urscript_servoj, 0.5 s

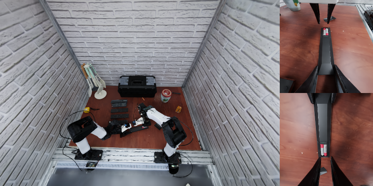R joints 35 96 63 -54 -5 -73, 244 -129 60, -1 9 -100, 96 28 2, 24. L joints -44 103 21 46 23 17, 200 3 13, 23 -81 -54, -96 -27 0, 41. Camera -112 -102 932, 63 2 -77, 3 -100 -1
servoj([0.6030, 1.6779, 1.0995, -0.9396, -0.0786, -1.2758]) # right
rq_move(189) # right
servoj([-0.7627, 1.7996, 0.3589, 0.8042, 0.4082, 0.2990]) # left
rq_move(145) # left

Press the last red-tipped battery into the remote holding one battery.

servoj([0.6093, 1.6865, 1.1205, -0.9833, -0.0763, -1.2610]) # right
rq_move(186) # right
servoj([-0.7685, 1.7982, 0.3587, 0.8033, 0.4098, 0.2976]) # left
rq_move(174) # left
